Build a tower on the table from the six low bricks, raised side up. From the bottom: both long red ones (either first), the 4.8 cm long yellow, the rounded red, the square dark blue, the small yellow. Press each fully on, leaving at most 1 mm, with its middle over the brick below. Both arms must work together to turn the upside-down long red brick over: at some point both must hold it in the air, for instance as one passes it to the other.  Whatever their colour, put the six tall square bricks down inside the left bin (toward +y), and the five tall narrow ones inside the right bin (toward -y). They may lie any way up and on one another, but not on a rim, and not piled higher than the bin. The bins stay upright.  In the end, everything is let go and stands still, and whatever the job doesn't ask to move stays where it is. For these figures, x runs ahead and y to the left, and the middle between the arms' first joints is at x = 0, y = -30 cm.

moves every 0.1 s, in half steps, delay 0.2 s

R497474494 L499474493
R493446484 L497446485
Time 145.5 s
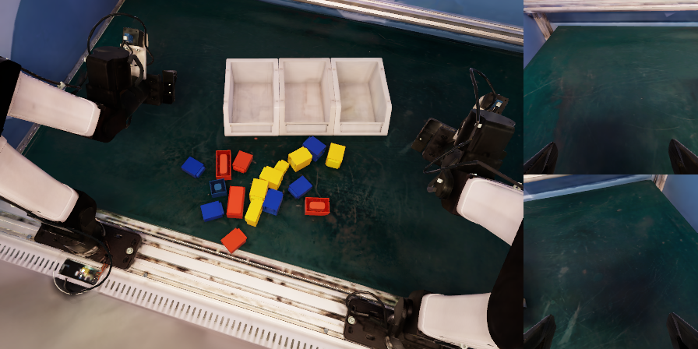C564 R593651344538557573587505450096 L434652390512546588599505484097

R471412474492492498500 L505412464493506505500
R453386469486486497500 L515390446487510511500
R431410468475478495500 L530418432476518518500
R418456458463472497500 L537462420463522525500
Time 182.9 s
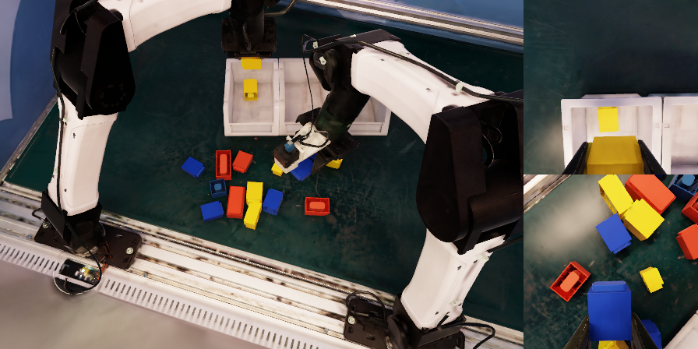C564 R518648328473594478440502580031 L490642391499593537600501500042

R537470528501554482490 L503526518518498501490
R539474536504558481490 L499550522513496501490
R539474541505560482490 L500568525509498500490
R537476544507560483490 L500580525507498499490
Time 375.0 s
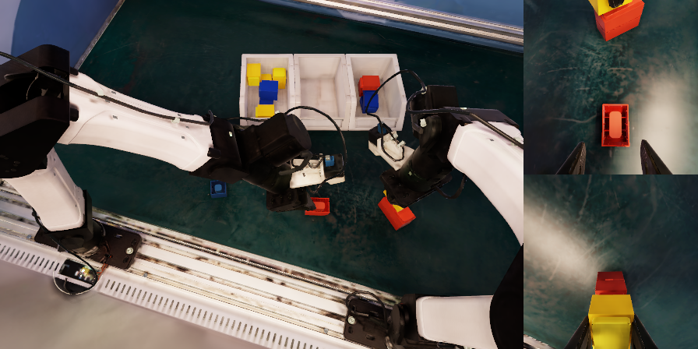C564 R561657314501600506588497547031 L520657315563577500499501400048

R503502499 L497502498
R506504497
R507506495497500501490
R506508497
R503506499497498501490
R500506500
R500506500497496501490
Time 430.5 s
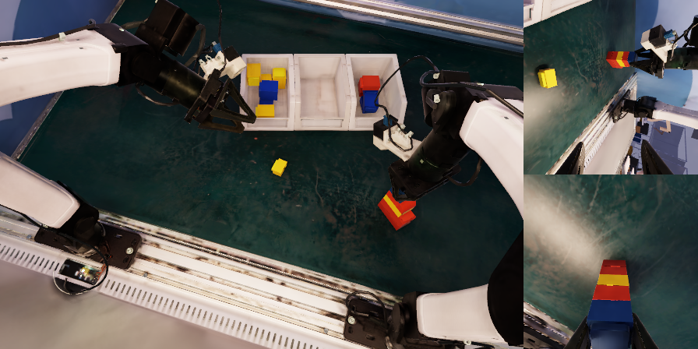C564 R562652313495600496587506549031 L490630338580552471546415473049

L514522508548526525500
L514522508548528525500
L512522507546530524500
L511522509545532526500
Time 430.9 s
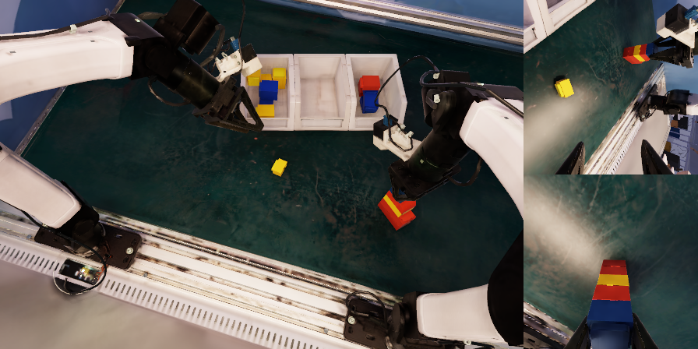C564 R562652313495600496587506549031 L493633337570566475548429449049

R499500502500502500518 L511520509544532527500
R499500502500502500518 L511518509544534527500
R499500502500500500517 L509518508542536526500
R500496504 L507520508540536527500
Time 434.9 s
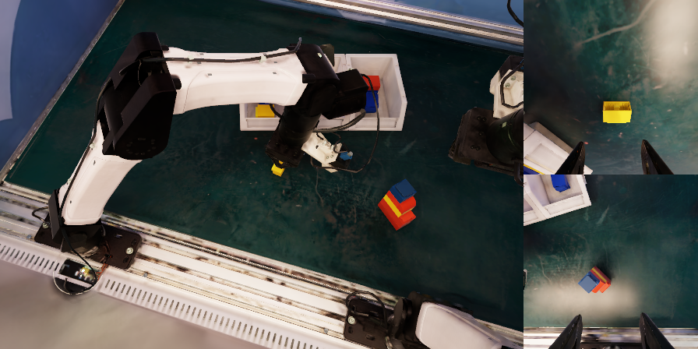C564 R574614313508594533596502472048 L507659338486599507457501410049

R503498506 L498494499
R501500505 L502496501
hold
hold
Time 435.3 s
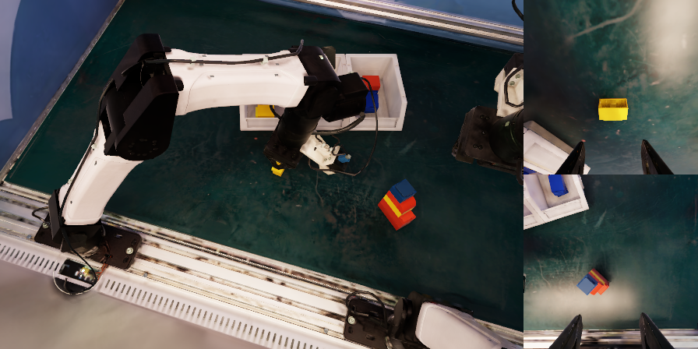C564 R575614313509594534596501471048 L506659337484598508456500410049

hold
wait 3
L504520500500500496500
L508536498501502494500
L508538498501502494500
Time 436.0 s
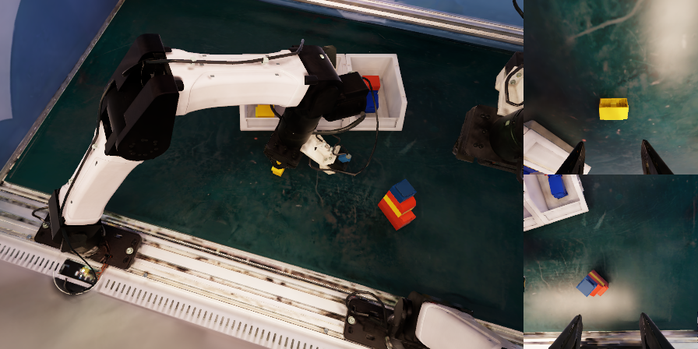C564 R575614314510593535596501471048 L506659337484598508456500410050

L504540498
L505536499
L503538499
L501534498
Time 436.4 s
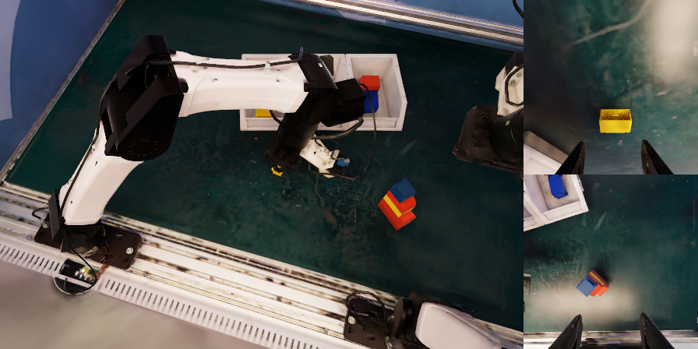C564 R575614314510593535596501471048 L506664337486599509456501410050

L501530498
L498530496
L494532494
L491532495499500502500
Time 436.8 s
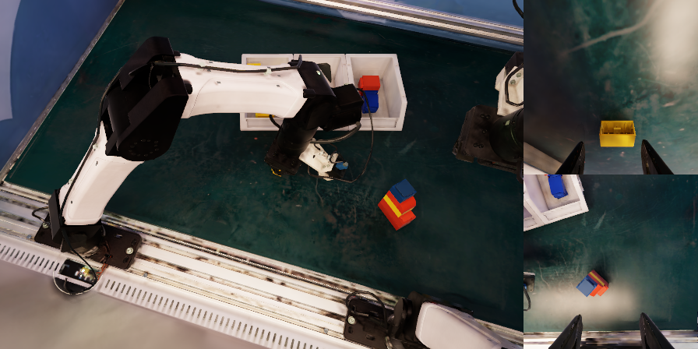C564 R575614314510593534596501471048 L507667337487599509456502410049

L493528496
L498520496
L496516495
L495514497
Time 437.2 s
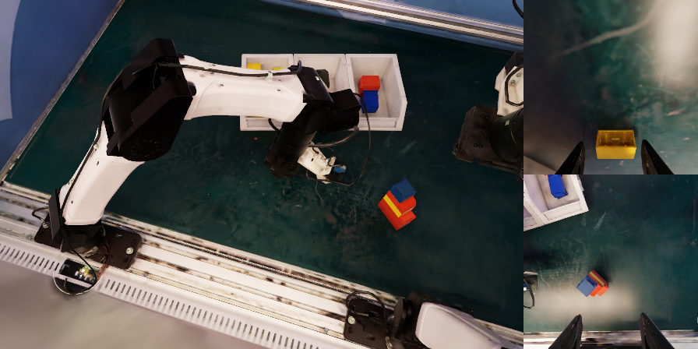C564 R575614314510593534596501471048 L506669337486599509456502410050

L493512496
L493512496
L495510497
L499504497
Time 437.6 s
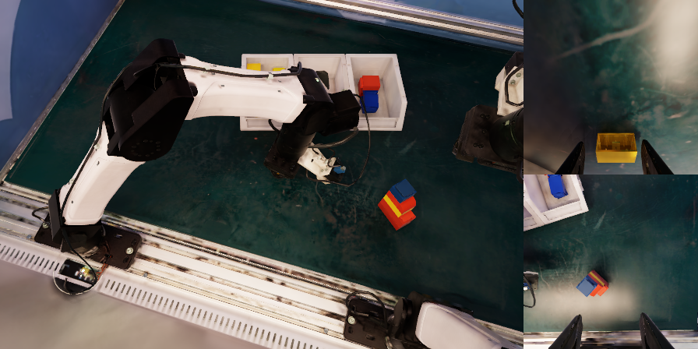C564 R575614314510593534596501471048 L506670337486599509456502410050

hold
hold
hold
hold
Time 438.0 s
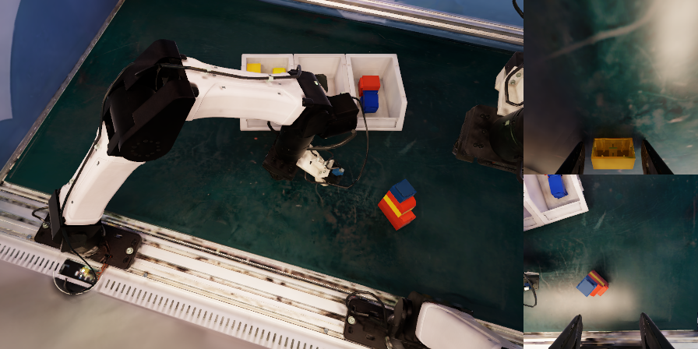C564 R575614314510593534596501471048 L506671337486599509455502411050

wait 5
L500498500500500500460
L500500500500500500460
L498498499499500502470
L497498498499500502470
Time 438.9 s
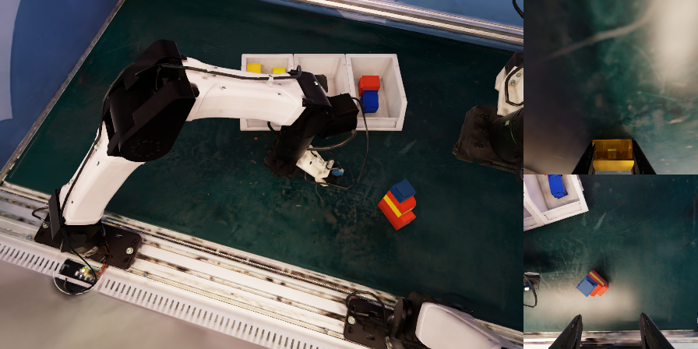C564 R575614314510593534596501471048 L506671337486599509455502411031

L494484499500500504470
L492470498
L496440500500496500490
L502412504501490494490
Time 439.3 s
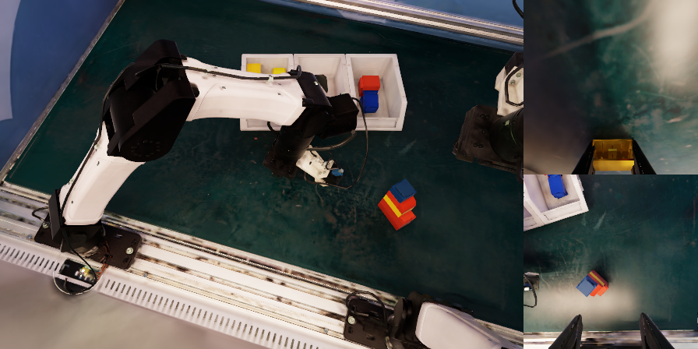C564 R575614314510593534596501471048 L504671336484598508455500410031

L507414504503490490490
L504424505502476480490
L499440506500464475490
L497454505500454472490
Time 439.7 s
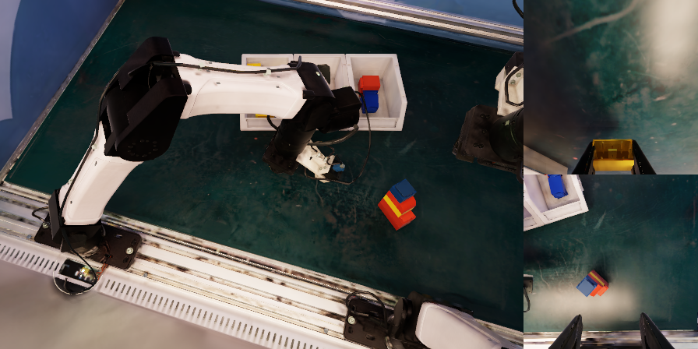C564 R575614314510593534596501471048 L505664336485599508458501409031

L499464511499448469490
L505468515498446467490
L510468515497446464490
L513464514496444463490
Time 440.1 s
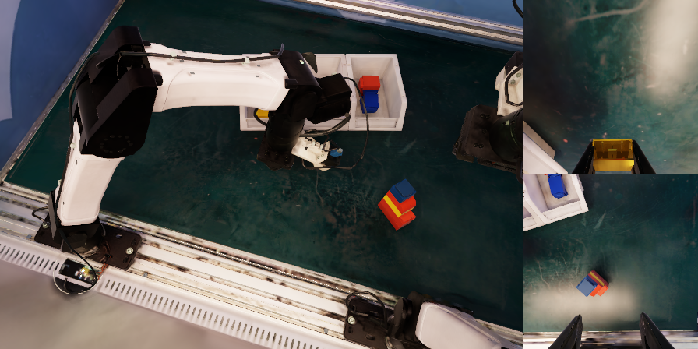C564 R575614314510593534596501471048 L501660336494600504481503402031

L513462514494444462490
L513462514494444462490
L513464514491444463490
L513464514490446465490
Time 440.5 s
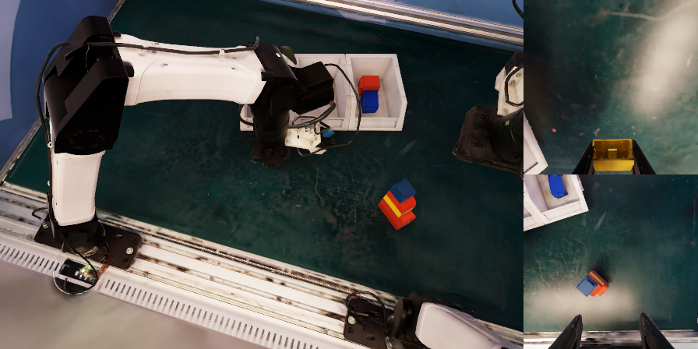C564 R575614314510593534596501471048 L500658336504600502504501400031

L513464514488446465490
L513462514488446465490
L513462514485446466490
L513462514485446466490
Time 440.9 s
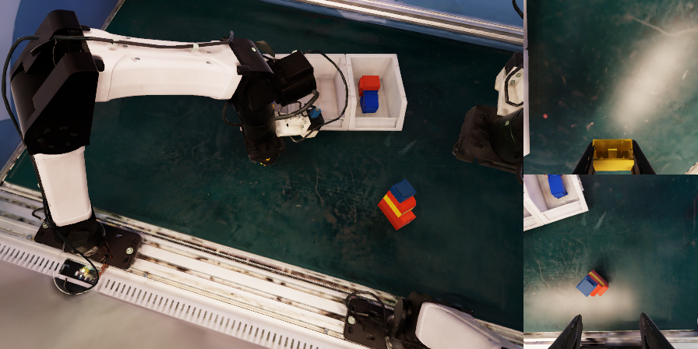C564 R575614314510593534596501471048 L498656336514599498529494404031

L513462514482446467490
L511462513482448467490
L513460514479448468490
L513460514479450468490
